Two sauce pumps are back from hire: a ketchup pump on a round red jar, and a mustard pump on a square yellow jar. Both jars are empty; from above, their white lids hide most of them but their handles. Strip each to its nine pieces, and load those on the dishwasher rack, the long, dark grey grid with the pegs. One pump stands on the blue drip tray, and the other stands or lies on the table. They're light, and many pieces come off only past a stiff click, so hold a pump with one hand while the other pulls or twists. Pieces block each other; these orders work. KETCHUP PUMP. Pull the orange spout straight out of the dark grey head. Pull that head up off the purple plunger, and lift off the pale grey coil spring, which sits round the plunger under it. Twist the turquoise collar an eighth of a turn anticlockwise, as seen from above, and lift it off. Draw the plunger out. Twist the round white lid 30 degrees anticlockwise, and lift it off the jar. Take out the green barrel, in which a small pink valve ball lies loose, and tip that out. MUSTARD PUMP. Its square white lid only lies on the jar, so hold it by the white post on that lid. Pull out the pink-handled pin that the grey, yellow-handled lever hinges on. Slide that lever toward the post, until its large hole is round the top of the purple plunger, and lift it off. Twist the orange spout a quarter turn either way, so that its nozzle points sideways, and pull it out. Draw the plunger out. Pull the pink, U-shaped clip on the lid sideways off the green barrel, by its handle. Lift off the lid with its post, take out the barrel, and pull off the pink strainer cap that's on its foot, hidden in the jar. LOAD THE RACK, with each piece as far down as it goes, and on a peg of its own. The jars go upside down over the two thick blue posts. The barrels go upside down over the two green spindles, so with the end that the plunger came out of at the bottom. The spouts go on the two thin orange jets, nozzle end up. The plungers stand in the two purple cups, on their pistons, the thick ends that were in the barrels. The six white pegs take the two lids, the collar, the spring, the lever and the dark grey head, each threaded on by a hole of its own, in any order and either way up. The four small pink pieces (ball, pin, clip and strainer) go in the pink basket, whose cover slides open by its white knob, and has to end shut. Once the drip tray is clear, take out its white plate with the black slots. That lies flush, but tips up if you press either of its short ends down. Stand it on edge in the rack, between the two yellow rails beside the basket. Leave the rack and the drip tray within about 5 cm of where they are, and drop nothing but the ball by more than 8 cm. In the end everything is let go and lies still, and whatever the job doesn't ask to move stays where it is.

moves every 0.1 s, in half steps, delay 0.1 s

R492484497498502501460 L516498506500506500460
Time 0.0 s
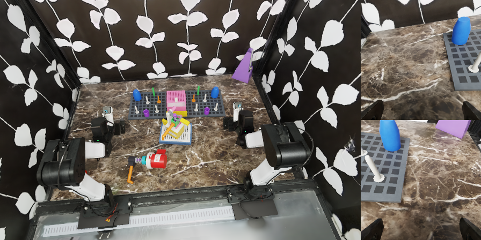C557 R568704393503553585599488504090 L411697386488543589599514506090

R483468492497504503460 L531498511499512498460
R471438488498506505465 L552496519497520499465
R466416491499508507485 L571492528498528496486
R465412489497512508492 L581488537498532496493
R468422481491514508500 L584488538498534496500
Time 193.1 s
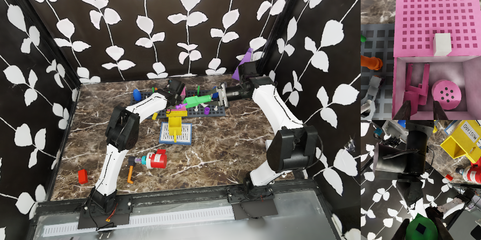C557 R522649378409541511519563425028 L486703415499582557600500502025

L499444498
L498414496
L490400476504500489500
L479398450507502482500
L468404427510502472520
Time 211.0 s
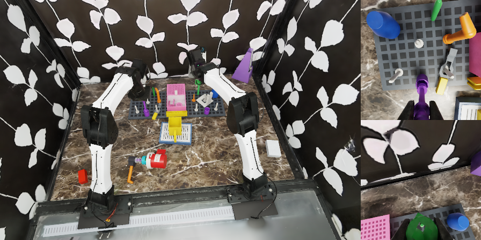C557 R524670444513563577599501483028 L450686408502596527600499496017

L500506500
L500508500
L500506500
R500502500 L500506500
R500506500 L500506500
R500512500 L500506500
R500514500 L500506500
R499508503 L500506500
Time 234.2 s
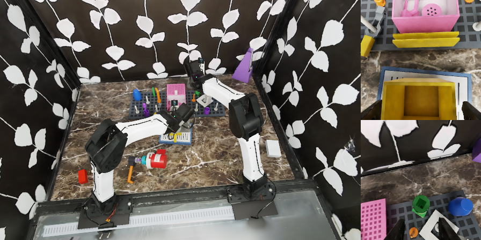C557 R522679436514563576598500482039 L491698378498583556600501502089

L500498500500500500460
L500498500500500500460
L500498500500500500460
L500498500500500500460
L500486500
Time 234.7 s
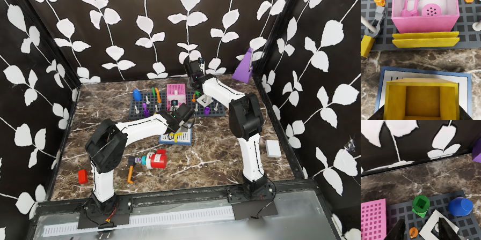C557 R522679436514563576598500482039 L491698378499583556600501501064

L500474500
L499448498
L500422500
L502416504
L501418502
L497438497
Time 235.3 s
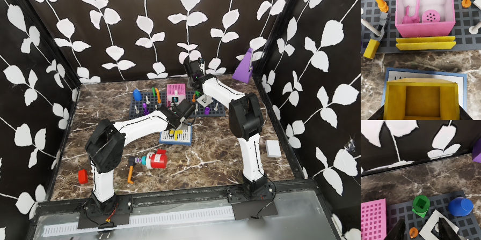C557 R522679436514563576598500482039 L492693379497583555600502501064

L497450497
L499454498507500495490
L503454501508500492490
L503452503508500492490
L503454503508500492490
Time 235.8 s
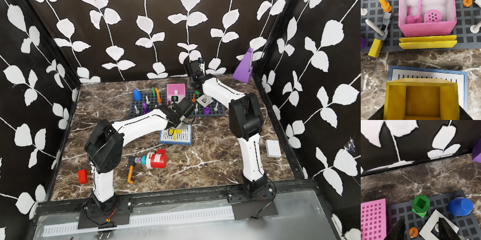C557 R522679436514563576598500482039 L491691378496584554600504501064

L503458503508500492490
L504472505505500496490
L503488503
hold
L499510498
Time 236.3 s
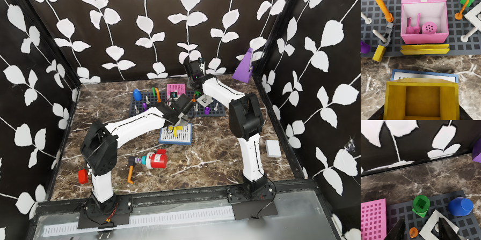C557 R522679436514563576598500482039 L491684378499582557600500501064

L499510498
L500510500
L500510500
L500510500
L500510500
L500510500
L500508500
L500508500
L500508500
L498504501
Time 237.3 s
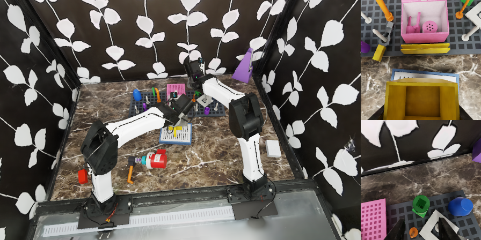C557 R522679436514563576598500482039 L491685378499583556600501501064

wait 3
L498494501501500493490
L496488502503500486490
R502496488502498506540 L494476502504502470490
R502490475503498512540 L493456505506504454490
R505478450509496527532 L495432509512506442490
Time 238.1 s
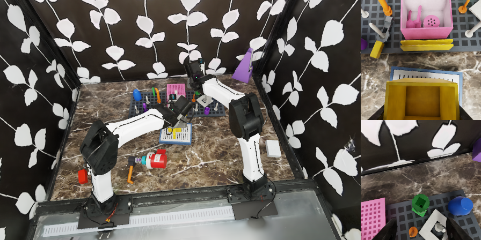C557 R522680435514564576598500482058 L490688378500584555600499501064

R502454438515494539511 L506416513516508436490
R495448454518496538506 L518430512515510448490
R489440459521496543500 L522436510513510449490
R487448455522494545500 L521440508512512447490
R492470456514494538500 L513446505511510454490
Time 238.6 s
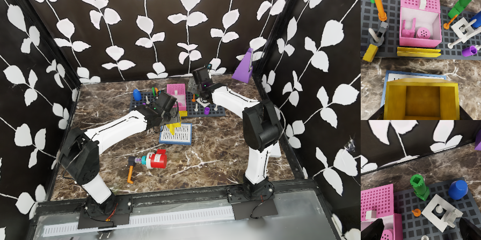C557 R525676421500562579597518485090 L487681379524578558596471501064

R484460452516494543500 L511432506512508447490
R475448452520494550500 L515420509515510439490
R469450437519492555500 L511418506515510433490
R459442435521492559500 L512412508516510430490
R449438437522490560500 L516406506517512429490
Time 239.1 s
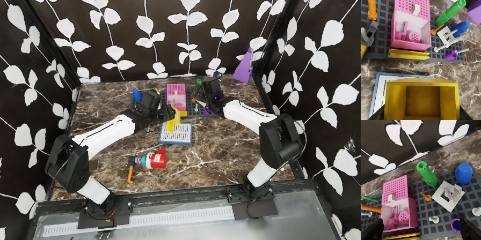C557 R525671408484554583590543489090 L483676380543569559585448499064

R446440436522490560500 L518402505519514427490
R453440435519492559500 L517398504520514426490
R454438435519492559500 L514394503520514426490
R456436434520492561500 L513390501523516427490
R459438435520494561500 L512386497523516427490
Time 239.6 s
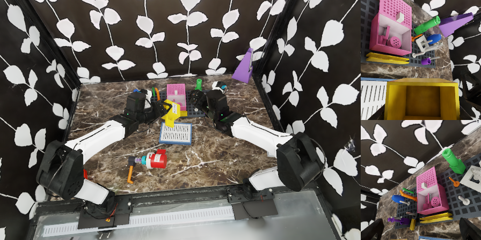C557 R517663393464536586571571499090 L482670382563548560562421498064

R454438435519494559500 L508384494526516428490
R452436438519496559500 L506382493526516428490
R447434447519498559500 L502380490528516429490
R451438456518500557500 L502384490526516434490
R461446471515502546500 L503402488525516446490
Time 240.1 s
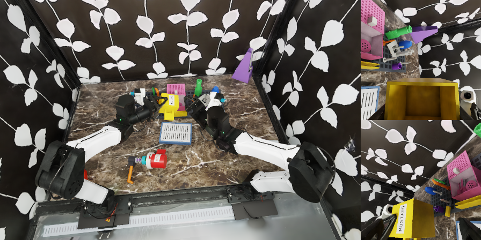C557 R507655378450514585544589511090 L480660384576518562529405493064

R470454480513504540500 L503418488521516454490
R474466485510504533500 L500430485518514460490
R476476484508502529500 L497438484517512464490
R478482485508502523500 L497442482516510471490
R482484488506502519500 L497448482516510476490
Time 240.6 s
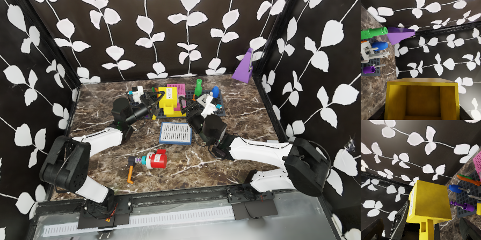C557 R500648372448497585523596517090 L480652385579497561506401488064

R485488491504502515500 L497452484515510478490
R489492494504502514500 L497460484514510481490
R487496495503500512500 L497466484513508484490
R483498492504500509500 L497466482513508484490
R483500490504500509500 L496466485513508484490
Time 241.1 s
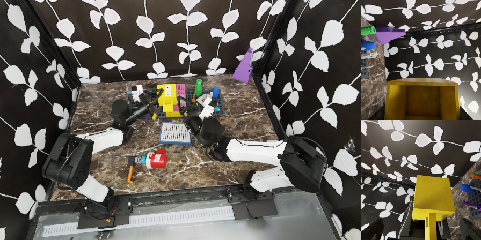C557 R497645370449490585514597520090 L479648385579488560496401486064

R486502493502500506500 L496468485512508486490
R493504499 L497472484511506491490
R496506502 L497474484512506493490
R496508500 L499478483511506495490
R496510500 L499478483511506495490
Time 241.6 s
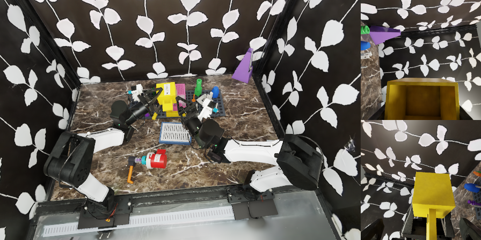C557 R496644369449487585511597521090 L479647385579484559492402485064

R494510501 L499480483509506496490
R494510501 L498482486509506496490
R496508500 L498484490507504497490
R497504499 L499488492506502498490
L500494496
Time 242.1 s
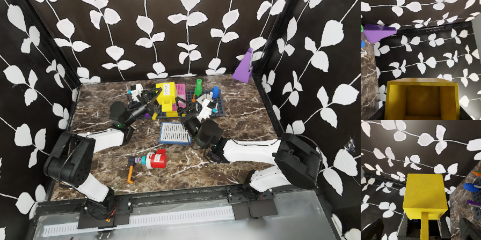C557 R496645369449487585511597521090 L479645383580480557489402481064

hold
hold
hold
R494500511
R489498524
R481494541500498500500
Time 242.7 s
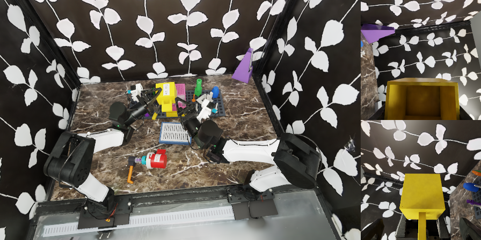C557 R495646370449488585512597521090 L479644383580480556489403480064

R476478550
R475468548502496504500
R477470538502496504500
R480478530
R481486528
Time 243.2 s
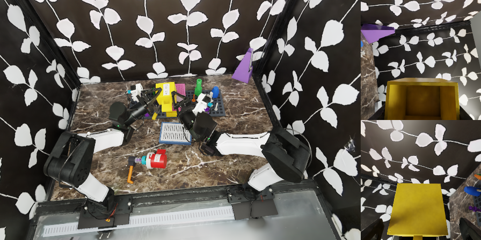C557 R492645377450488585512597521090 L479644383580480556489403480064

R482490525
R486488523
R488488523
R491488519
R490488517
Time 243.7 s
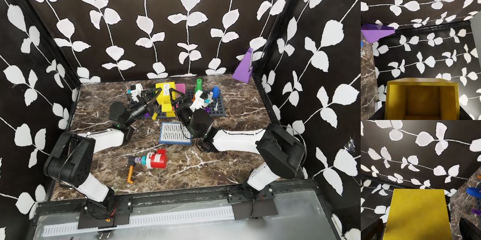C557 R489645381449488585512597521090 L479644383580480556489403480064

R488488518
R490488517
R493490514
R498490510
R498490510
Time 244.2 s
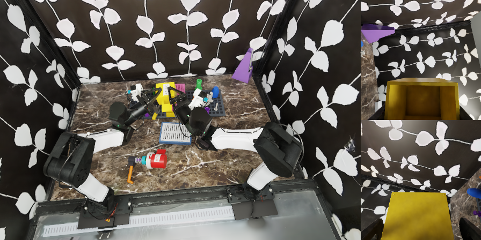C557 R488644382449488585512597521090 L479644383580480556489403481064

R498490510
R498490510
R497492508
R497496503
hold
hold
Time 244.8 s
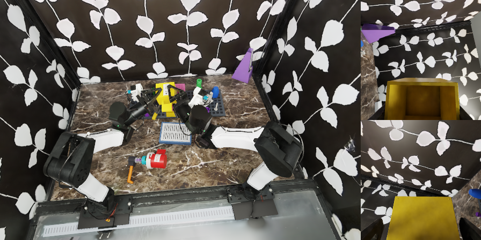C557 R488643383448488585512597521090 L479644383580480556489403481064

hold
hold
hold
R500498500500500500460
R500498500500500500460
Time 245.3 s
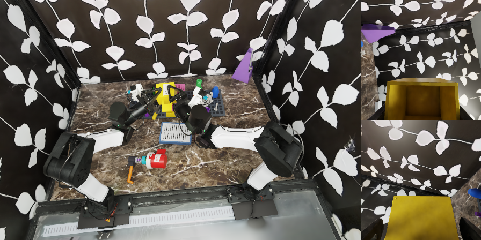C557 R488643383448489585512597520080 L479644383580480556489403481064

R500500500500500500460
R500500500500500500460
R500498500500500500460
R500498500500500500460
hold
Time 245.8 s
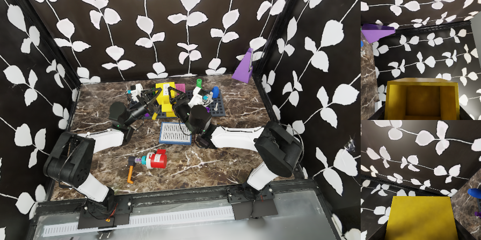C557 R488643383448489585512597520064 L479644383580480556489403481064

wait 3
L500500500500500500526
L500500500501500502526
L500500500501500502523
R502494499
R502490499 L501504502
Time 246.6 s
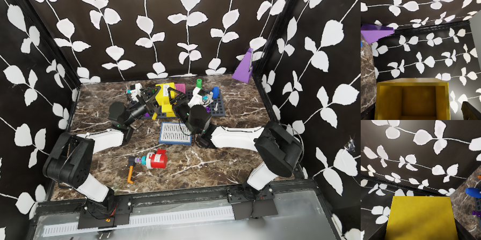C557 R488644384448491585514597519064 L479643382580479556489403480088

R502490499 L502506504
R502490499 L501506502
R502490499 L501504502
R502490499 L489508496
R502490499 L479510487
R502492499 L460516472
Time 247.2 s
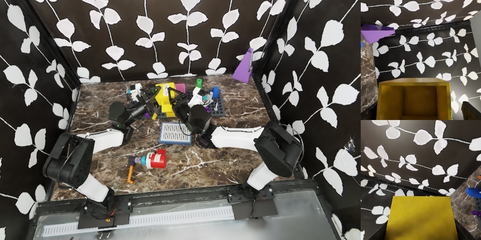C557 R488644384448490585513597519064 L479644382580480556490403480088

R502494499 L441518458497500499500
R509500507502496495490 L444522450490500502500
R518508516504494489490 L456522449480500504500
R536520533509490475490 L473532453466502508500
R545530539514484461490 L481552460452500510500
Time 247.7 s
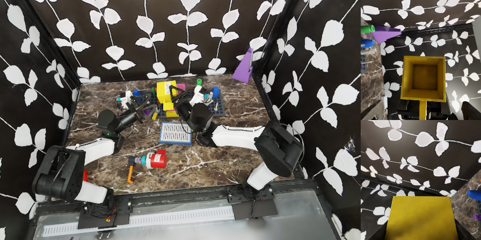C557 R490643386448489584513597521064 L469647375579484559493402484088

R550542541515478450490 L481574467443496514500
R549552538515474444490 L483590470435494515500
R523546514509476455490 L486582482447496514500
R518548512509474455490 L483584481447494514500
R522550517510472452490 L481582480445492515500
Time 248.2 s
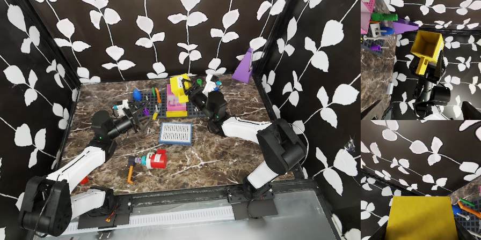C557 R503647399441494581533589531064 L466653367579505561499400509088

R519544514507478460490 L483560481457494512500
R527546528508480457490 L482550479459492511476
R524550531509476455490 L480550478455492513476
R514546522508478462490 L482540484464492511487
R529552531506480458490 L481542480462492512500
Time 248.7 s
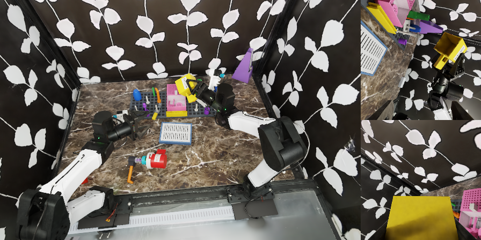C557 R510651405433502574548577542064 L464662362576526559506406534065

R529554531506478454490 L479550476456490515500
R519546524506480463490 L481542480464492511500
R530550529507480460490 L479544476462492512500
R532560530507478456490 L478548470456492515500
R523552523503480462490 L482538477464492511500
